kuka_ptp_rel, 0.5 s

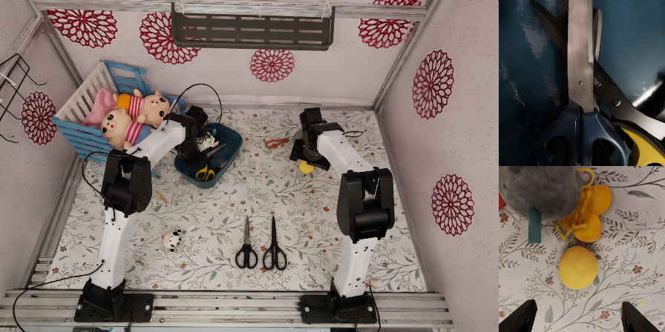R joints 9 115 90 -49 9 28, 444 -259 87, 30 -11 -95, -34 -94 0, 79. L joints -21 140 119 -63 -2 27, 466 135 22, 10 -2 -100, -74 -66 -6, 17. Camera -107 -39 918, 53 -2 -85, 0 -100 2

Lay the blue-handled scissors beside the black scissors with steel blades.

L: PTP_REL {A1 -0.19, A2 -3.78, A3 -0.89, A4 0.19, A5 0.02, A6 0.19}
L: GRIP(0.0)
